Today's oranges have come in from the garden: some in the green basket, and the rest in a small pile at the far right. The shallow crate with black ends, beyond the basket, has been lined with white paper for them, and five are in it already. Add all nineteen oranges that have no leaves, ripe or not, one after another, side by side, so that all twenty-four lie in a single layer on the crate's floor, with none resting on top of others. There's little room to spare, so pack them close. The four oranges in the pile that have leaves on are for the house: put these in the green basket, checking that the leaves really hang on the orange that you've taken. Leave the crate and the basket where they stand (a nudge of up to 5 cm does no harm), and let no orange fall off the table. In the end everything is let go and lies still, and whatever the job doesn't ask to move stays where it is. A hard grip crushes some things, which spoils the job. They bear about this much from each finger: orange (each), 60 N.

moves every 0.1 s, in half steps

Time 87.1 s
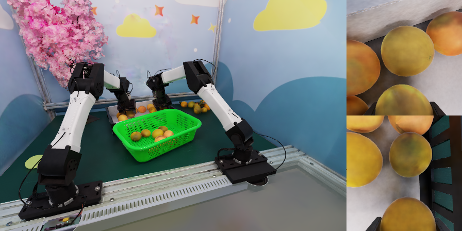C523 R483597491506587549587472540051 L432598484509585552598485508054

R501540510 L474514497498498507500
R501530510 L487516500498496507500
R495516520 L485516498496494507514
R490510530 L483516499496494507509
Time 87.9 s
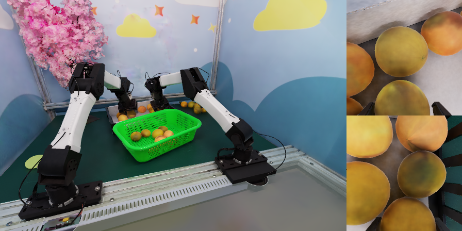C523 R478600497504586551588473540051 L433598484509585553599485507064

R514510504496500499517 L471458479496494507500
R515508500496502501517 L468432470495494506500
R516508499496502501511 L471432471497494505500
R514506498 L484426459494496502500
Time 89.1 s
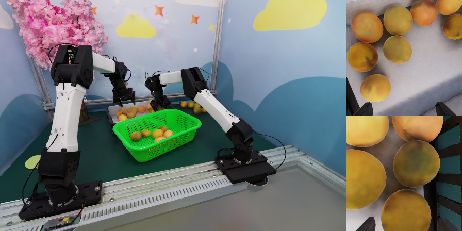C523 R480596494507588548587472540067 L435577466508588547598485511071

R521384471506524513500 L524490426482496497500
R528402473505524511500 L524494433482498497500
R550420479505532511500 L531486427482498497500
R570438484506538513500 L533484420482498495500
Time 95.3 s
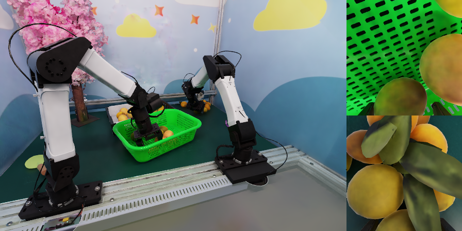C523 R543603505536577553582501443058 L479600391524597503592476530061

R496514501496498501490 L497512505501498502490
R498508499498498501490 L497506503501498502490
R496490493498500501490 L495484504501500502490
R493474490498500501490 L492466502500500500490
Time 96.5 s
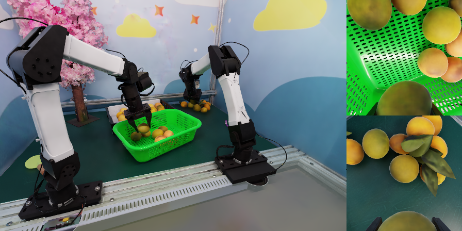C523 R533583498524582552592498460052 L468579400520598507591479536049

R415442450488450503500 L439440547503502512500
R410438455493448506500 L437448549501502512500
R407436460498446507500 L437454549500502513500
R404436463500444508500 L440452551500502513500
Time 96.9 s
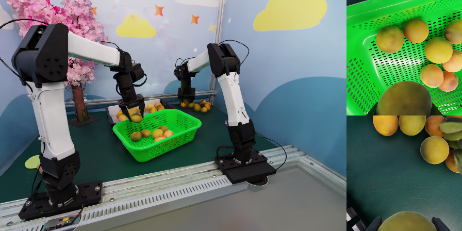C523 R520581492510586549599497484052 L459572409516598509590482539049

R402440464503444510500 L440452553501500512500
R401444466505444511500 L440454551501500512500
R401446466509442510500 L438458551502500514500
R397444469512442513500 L436462554502500514500
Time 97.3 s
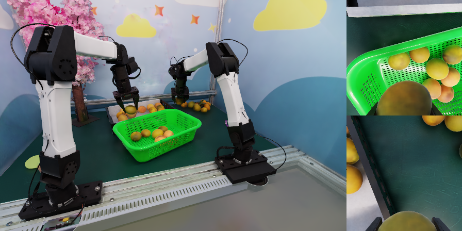C523 R507580487495588547599499511052 L450566420511599511590486542049

R396446472517442514500 L437470556502500514500
R394448472519442515500 L435476556501500512500
R394454470521444515500 L435486556501500512500
R395458468521444515500 L436492558503500512500
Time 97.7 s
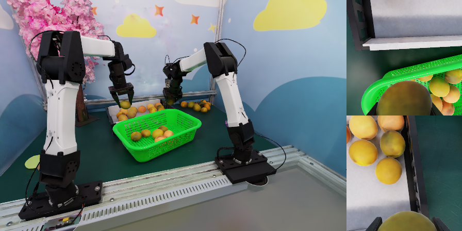C523 R492579483479586547593502538052 L441565431505599513589490545049

R395460468523448514500 L438504558503500512500
R395464468523450514500 L441514557503500512500
R422466477520464513500 L459508537502502508500
R429474479518468511500 L464512535504504507500
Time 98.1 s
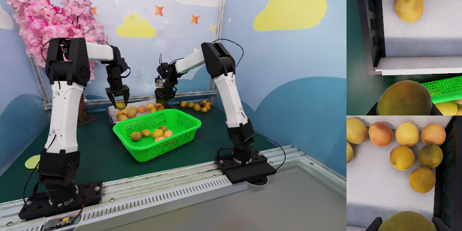C523 R480577480466581548582501557052 L433570438501599511588494547049

R436482479515472510500 L471512536508504506500
R436484479515474510500 L470512542510502505500
R446488480511480509500 L475506534510502505500
R453496480509482508500 L481502526507502504500
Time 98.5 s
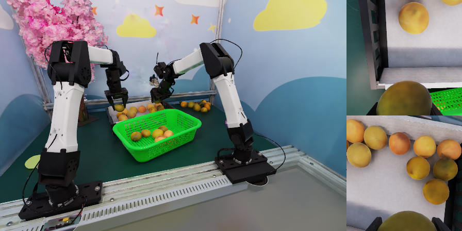C523 R473575478459577548576500565052 L430573442499599512588495548049

R460502483508486506500 L485498521507502504500
R460502484508488506500 L487498518505502503500
R461502482506488507500 L486500517
R464498483506488507500 L485500515
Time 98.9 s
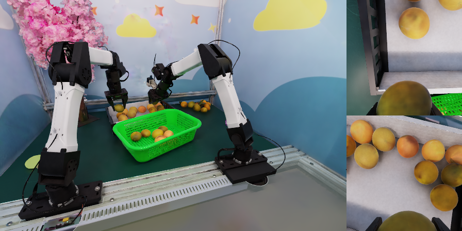C523 R469576477456576548573498569052 L429575443499599513588495548049

R466498485506490507500 L488498516505502503500
R468498484506490507500 L488494516507502502500
R466498483506490507500 L490496515507502502500
R472498483504492505500 L489496512505502503500
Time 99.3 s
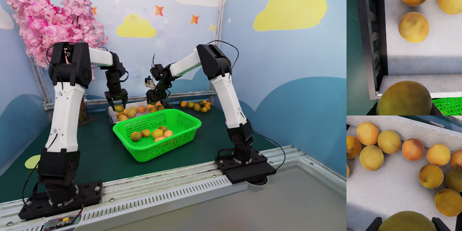C523 R466576476454575548571497571052 L428575444499599515588494548049

R477496486504494505500 L490496507
R482496489502494506500 L491496505
R485494490502496506500 L490496503
R485494490502496506500 L490496503
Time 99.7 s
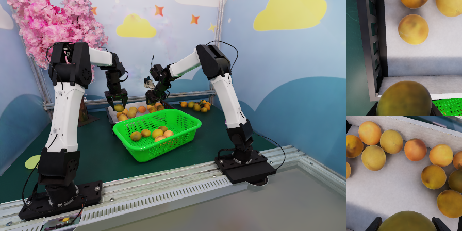C523 R465577476454575548570497571052 L428575445498599515588494548049

R485494490502496506500 L492496502
R487494491502496506500 L495496504
R491496492 L499496502
R495494497 L501496502
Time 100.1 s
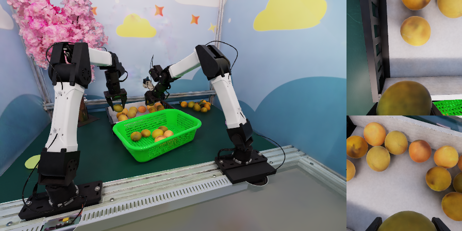C523 R464577474452574547569498573052 L427575445497599515588495547049

R498492501 L501496502
R498490501
R500490500 L501496502
R500492500 L501496502
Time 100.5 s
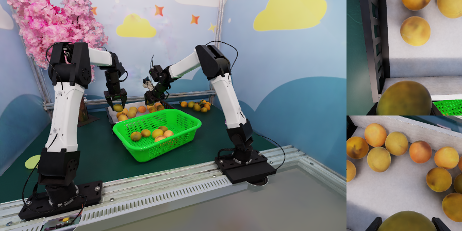C523 R463577475451573547568498573052 L427575445497599515588495547049

R500492500
R502492499
R500492500
R500492500
R502492499
R481502520
R461512538
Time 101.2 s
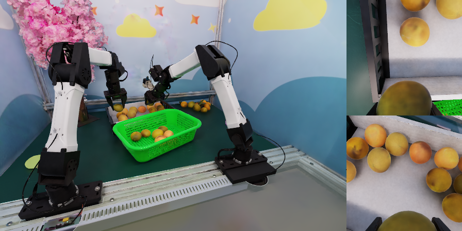C523 R462576476451572548568498573052 L427575445497599516588495547049

R443524556
R441550561
R450576552493500492500
R456584548491500490500
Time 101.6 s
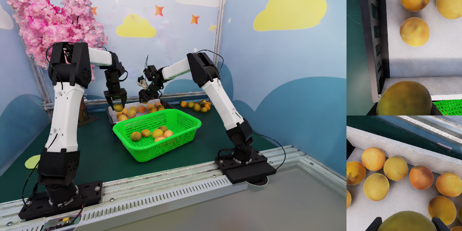C523 R452578486449570550568498573052 L427575445497599516588495547049

R462586542491500492500
R467588539493500492500
R484582523493502492500
R496574514494502493500
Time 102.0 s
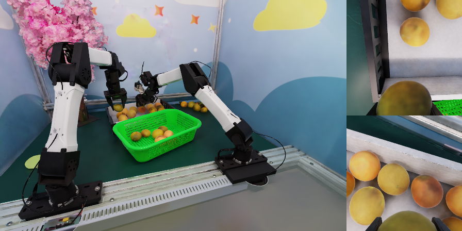C523 R446587491449571549568498573052 L427575445497599516588495547049

R506576505494502493500
R504578505496502495500
R504588505496500495500
R506598505494500493500
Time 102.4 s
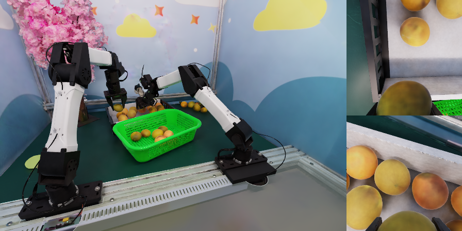C523 R446592491449571549568498573052 L427575445497599516588495547049

R507588502494502493500
R507570502496502495500
R514550513
R521536521
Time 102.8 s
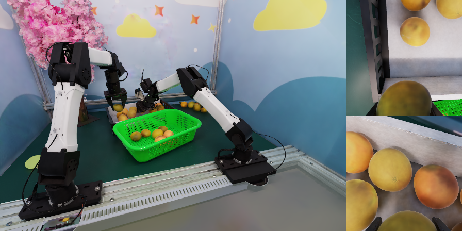C523 R446597491450572548568498573052 L427575445497599516588495547049

R527534530
R530534531
R530536531
R524536526
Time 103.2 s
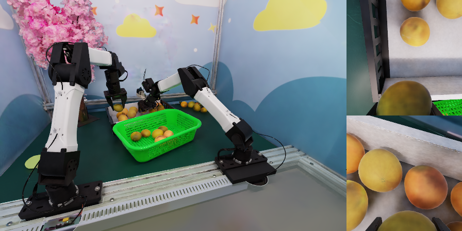C523 R448597494450572549569498573052 L427575445497599516588495547049

R509538508
R493538492
R496538493497500497514
R502538501497500497509
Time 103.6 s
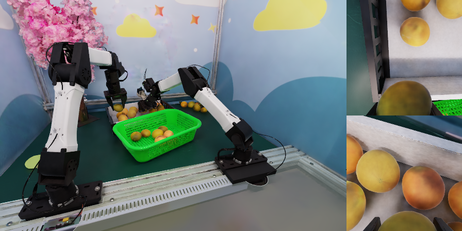C523 R448596494449571549568498573059 L427575445497599516588495547049

R504538501496500495505
R511540501496502493500
R513528496494502493500
R519514493494502493500
R527488484494502493500 L514510521501492498500
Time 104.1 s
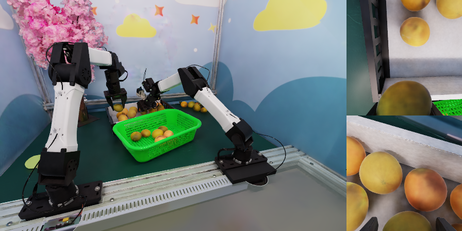C523 R448596494449571548568499573061 L427575445497599516588495547049

R535460475494502493500 L531520541505484494500
R534456480496502495500 L531522541505484494500
R544442487 L539534543504478491500
R558444492 L548536551507472488500
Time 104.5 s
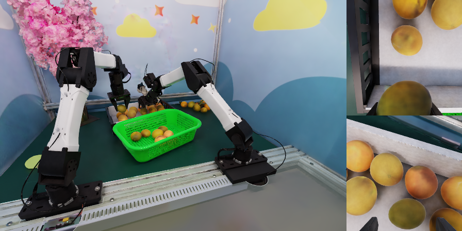C523 R451588490449571548568499574061 L430578451498599516584493554049

R578462496496502495500 L551544562512464484500
R592470507496502495500 L554554564513460482500
R602482520492506494500 L546562551511464482500
R603488524490510495500 L536564546511468482500
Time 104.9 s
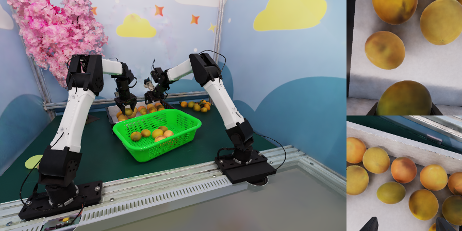C523 R463581492450572549570499572061 L436587459501598520573486567049

R598494522484516496500 L524564533511478486500
R598500515480520495500 L518570518506486492500
R596502514478524496500 L514568511503492495500
R598506513474530497500 L513562509503496495500
